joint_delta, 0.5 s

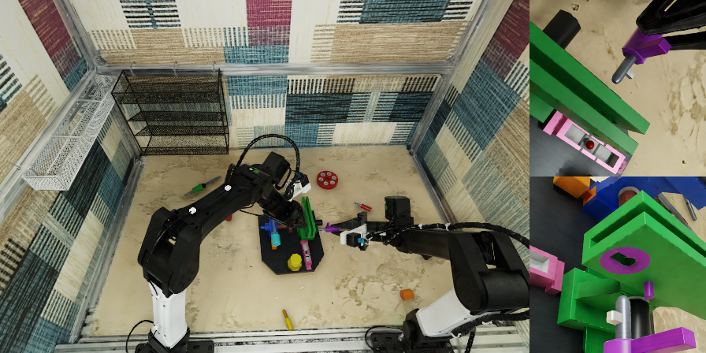R joints 2 88 32 9 -60 -92, 304 -152 97, 32 87 -37, 72 3 69, 17. L joints -38 108 92 -52 32 0, 293 -32 158, -8 -61 -79, -67 -56 50, 33. Camera -147 70 872, 65 -2 -76, -4 -100 -1

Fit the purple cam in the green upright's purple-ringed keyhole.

R502493502496490498485 L500500500500500500501
